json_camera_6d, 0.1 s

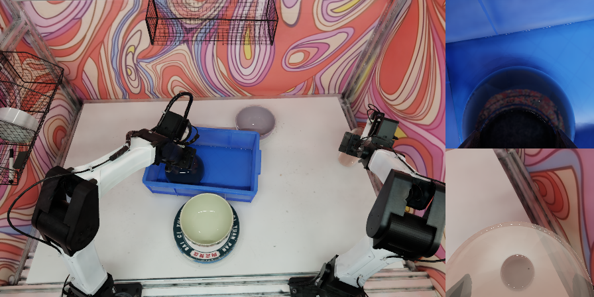R 458 -11 900, 27 -14 95, 93 31 -22, 85. L -133 32 891, 13 17 98, 96 21 -16, 63. Camera 848, 0 -56 -83
{"right": {"position": [0.458, -0.011, 0.900], "rotation": [0.261, -0.942, -0.210, 0.927, 0.305, -0.219], "gripper": 0.085}, "left": {"position": [-0.133, 0.032, 0.891], "rotation": [0.229, -0.964, 0.138, 0.965, 0.206, -0.164], "gripper": 0.063}}

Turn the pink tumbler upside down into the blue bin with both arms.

{"right": {"position": [0.459, -0.020, 0.905], "rotation": [0.263, -0.939, -0.221, 0.927, 0.310, -0.213], "gripper": 0.044}, "left": {"position": [-0.132, 0.034, 0.904], "rotation": [0.236, -0.963, 0.132, 0.965, 0.215, -0.150], "gripper": 0.082}}
